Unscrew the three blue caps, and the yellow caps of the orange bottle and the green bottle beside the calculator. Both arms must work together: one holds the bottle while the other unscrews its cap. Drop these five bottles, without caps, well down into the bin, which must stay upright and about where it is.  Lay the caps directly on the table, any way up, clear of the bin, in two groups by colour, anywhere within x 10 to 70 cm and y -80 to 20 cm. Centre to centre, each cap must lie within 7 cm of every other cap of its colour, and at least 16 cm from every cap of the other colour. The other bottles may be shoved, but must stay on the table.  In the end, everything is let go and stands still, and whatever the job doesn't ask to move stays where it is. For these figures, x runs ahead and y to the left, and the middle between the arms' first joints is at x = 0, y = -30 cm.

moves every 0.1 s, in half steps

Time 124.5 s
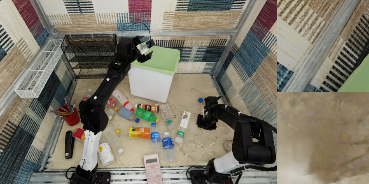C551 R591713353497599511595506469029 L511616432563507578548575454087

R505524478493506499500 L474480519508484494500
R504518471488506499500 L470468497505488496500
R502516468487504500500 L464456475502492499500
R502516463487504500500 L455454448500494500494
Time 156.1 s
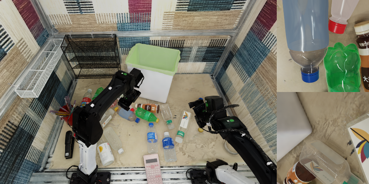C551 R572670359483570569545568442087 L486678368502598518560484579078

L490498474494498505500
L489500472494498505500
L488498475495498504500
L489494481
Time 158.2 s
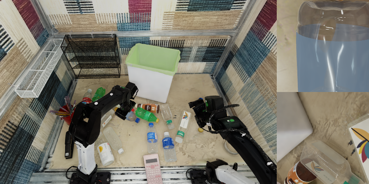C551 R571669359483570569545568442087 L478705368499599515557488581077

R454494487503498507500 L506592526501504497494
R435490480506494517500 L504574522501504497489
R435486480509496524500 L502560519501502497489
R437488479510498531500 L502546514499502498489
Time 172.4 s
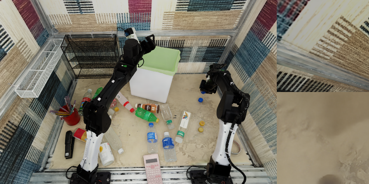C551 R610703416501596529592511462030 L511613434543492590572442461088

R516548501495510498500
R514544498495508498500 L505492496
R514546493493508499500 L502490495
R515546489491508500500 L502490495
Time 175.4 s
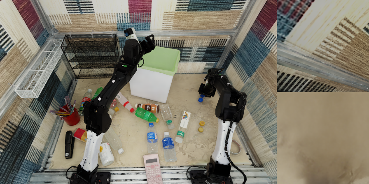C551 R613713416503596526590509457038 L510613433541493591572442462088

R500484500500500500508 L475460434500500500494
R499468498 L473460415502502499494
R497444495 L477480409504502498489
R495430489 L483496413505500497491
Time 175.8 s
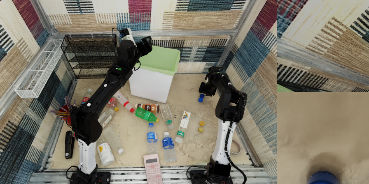C551 R613710417503596526590509458042 L506607419543494590572442462077

R489416477501500502500 L491518425502500499494
R484402466 L497528433
R483408468504502500500 L496524455
R476396463514506502540 L497526453496500500500
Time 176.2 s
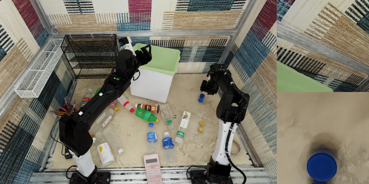C551 R612702414503597525590509457051 L506611408544495590571442462073

R469396457520512504540 L497528448487500502500
R469418459516510506527 L496526455487500502500
R468422466520512506507 L500536449478504504500
R461432470524514508500 L504554447467506509500
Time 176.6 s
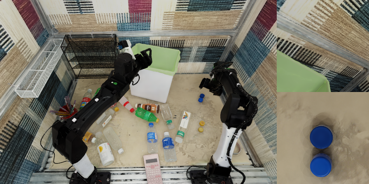C551 R611691407504595530587512451087 L506611400546499589570439463073

R453442458523514511500 L508580438455508513500
R450434460526514512500 L514592431449508518500
R450432464530516512500 L513598430445508520500
R450436464530516512500 L513600430444508522500
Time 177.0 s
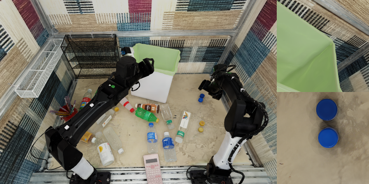C551 R605685398502593536582519446087 L509620388551521584572437472073

R448444461529516515500 L511592430447506523500
R448448461527514516500 L510586429449506524500
R448452461528514518500 L509584427450504526500
R448454461528514518500 L508588429451502528500
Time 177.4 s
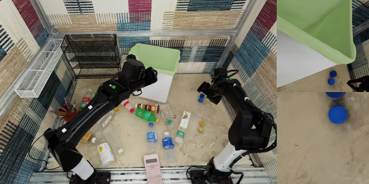C551 R599680390499590544576529442087 L512628376552543574577438482073

R447458459527514520500 L509594431451502532500
R446458457527514520500 L512608437451500537500
R446462457526514521500 L512620441451500541500
R446464457526514521500 L509622440452500543500
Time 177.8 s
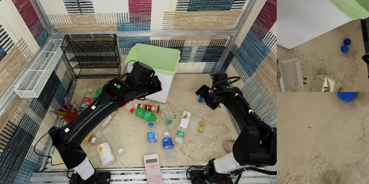C551 R592677382496585552568540439087 L516636364548563561583445491073

R448468456525512524500 L506618439456498543500
R449470453525512524500 L505610440459498544500
R449472453523512525500 L505608440462498545500
R447472454524512526500 L503606441462498547500
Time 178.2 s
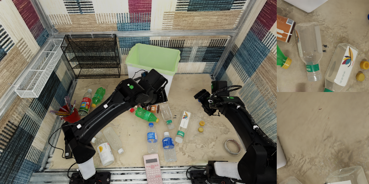C551 R586674374491580559560551439087 L520647354538579547591458497073

R445474455524512526500 L499610443466496549500
R446478452522512527500 L496610444468496553500
R448478452518510524500 L493610448470496554500
R452480454517510523500 L490608452472498553500
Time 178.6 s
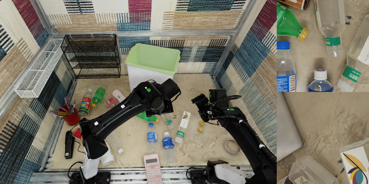C551 R577671365484575565551562440087 L523659345523591535597475500073

R468484471514508515500 L482584467480496543500
R476490474510508511500 L480578472487496537500
R483494479508506507500 L481570478491496533500
R480496476506504504500 L484572481490498531500
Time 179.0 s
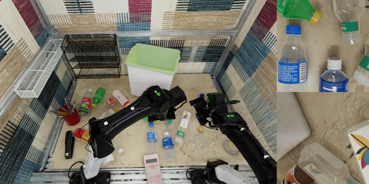C551 R573670361481572567546567441087 L524665340514595529599485501073

R487496477508504503500 L484574485490498531500
R495496485507504501500 L481576489491498528500
R501502488504504500500 L480570492492496526500
R501502493 L481564493495498522500
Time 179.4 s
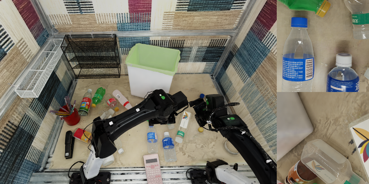C551 R572669360482571568544568442087 L523671338508596526600492501073

R499502494 L486556498498498519500
R499502494 L488556497497498517500
R499502494 L488552497497498517500
R500500496 L488548497499498516500
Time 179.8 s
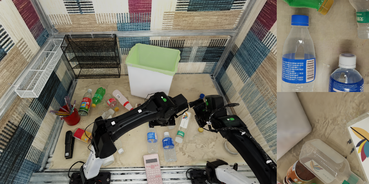C551 R572670359482571568544568441087 L523674338506596526600493501073

L486544498499498516500
R501496502 L484540499499498516500
L482534500498498514500
L482532500498498514500
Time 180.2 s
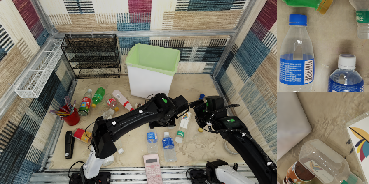C551 R572670359482570569544568442087 L524676338506596526600494501073

R499496503 L480532501499498516500
R499496503 L484524499498498514500
L487520500499500512500
L490518498497500508500
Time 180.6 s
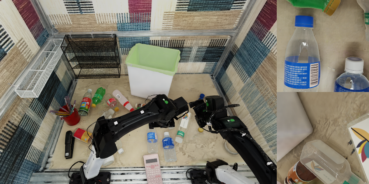C551 R572669359482570569544569442087 L522678338502597526600498502073

L492512497498500505500
L497504499
hold
hold
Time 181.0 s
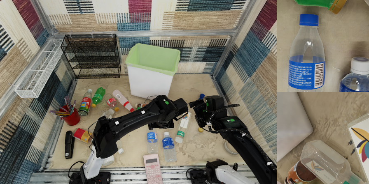C551 R572669359482570569544569442087 L522680338499597525600500502073

hold
L503496501
L503496501
L503496501
L503496501
L503496501
L503496501
L503496501
L502496499
hold
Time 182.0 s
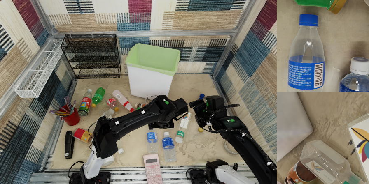C551 R572669359482570569544569442087 L522680338500597525600500502073

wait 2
L490520489500502500500
L482540480
L473562471500506500500
L476556474502508495500
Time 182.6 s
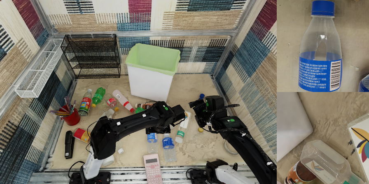C551 R572669359482570569544569442087 L517689334494597522600506501073

L487552482505508487500
L495552489506510484500
L502560495507508486500
L506566499505508487500
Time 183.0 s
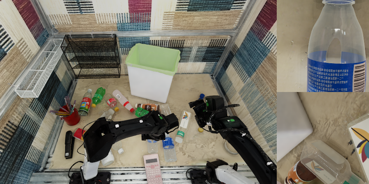C551 R572669359482570569544569442087 L512701331495597523600506498073

L510568506505506487500
L511568510505506487500
L513562514504504489494
L513560514503504492494
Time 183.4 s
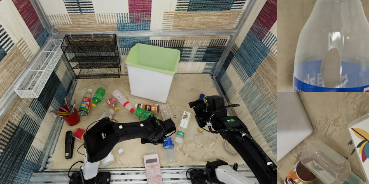C551 R572669359482570569544569442087 L513711331499597525600502496069

L509554514502504495489
L501550511501502497489
L497534508499502498489
L496524506499502498489
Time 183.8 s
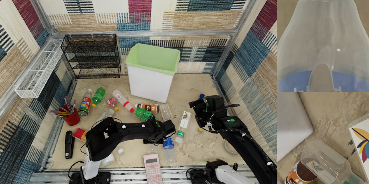C551 R572669359482570569544569442087 L515715332502597526600499496059

L493524503498502501489
L491524500497502504489
L489502496497502504494
L488480494497500504494
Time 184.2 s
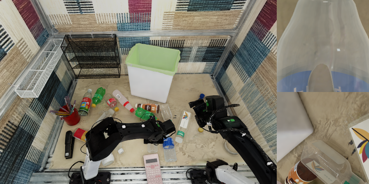C551 R572669359482570569544569442087 L515715333503596526600499496058

L489452490497502504494
L491422486496502502504
L497416488
L498400487496516495500
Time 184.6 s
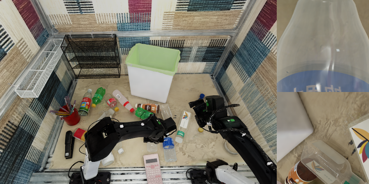C551 R572669359482570569544569442087 L514709333500597525600501495058

L494394483491530495500
L493402481487544495500
L495412480486552493500
L491424482487556491500
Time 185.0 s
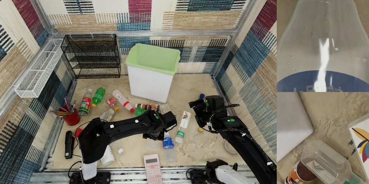C551 R572669359482570569544569442087 L515697331506598520597498477058

L492430484489558490500
L495430485491560486500
L499426485494562483500
L500424487497562479500
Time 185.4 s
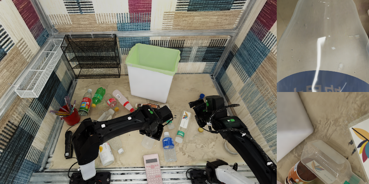C551 R572669359482570569544569442087 L513691331513598512588494453058

L500424487499562479500
L498424487502562477500
L495426489506562475500
R477498493502500504500 L486436493509562473500
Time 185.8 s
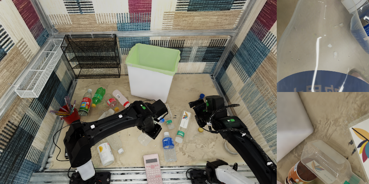C551 R572669359482570569545569443087 L512683331523597507571488431058

R454496487503498505500 L476446496512562474500
R433492481505496515500 L471468500515560475500
R435488480509498523500 L474482506517560474500
R439486478510500531500 L481488511520560473500
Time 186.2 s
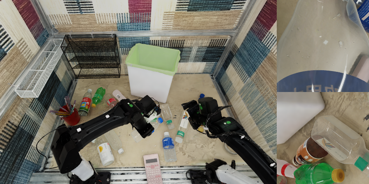C551 R560667355471567569544573448087 L505681333532595504551487415058

R436494477510500535500 L485486516523562469500
R433498476506498537500 L492482520527562467500
R432498477504496540500 L495482522530562466500
R430494478503496543500 L498480523533560467500
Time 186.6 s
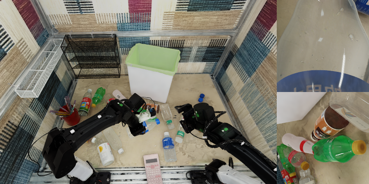C551 R549666350457559569534581452087 L500684337540591503528491404058

R427492473501492544500 L498480523535560466500
R424490470497490546500 L500476524537558467500
R425488467496488548500 L500474524539558466500
R424488465494486547500 L500472524542558467500
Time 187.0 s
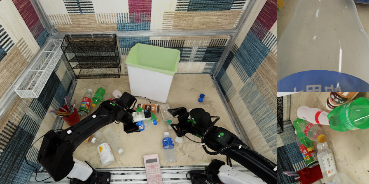C551 R537665345442549564521586453087 L496685342549587504505502400058

R425490463492484548500 L501472526544556468500
R427486464490484545500 L501470526547554469500
R431488462489486543500 L500470524549554468500
R434488465490490534500 L501468526550552470500
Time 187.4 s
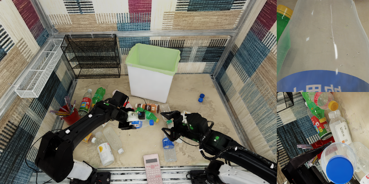C551 R527663339428540557509587451087 L493686348557582507485519403058

R442494466491494527500 L503466525550550470500
R461496479493498519500 L510464515541540474500
R484500494496504511500 L508466516540538477500
R500504504499508507500 L503468516536534478500
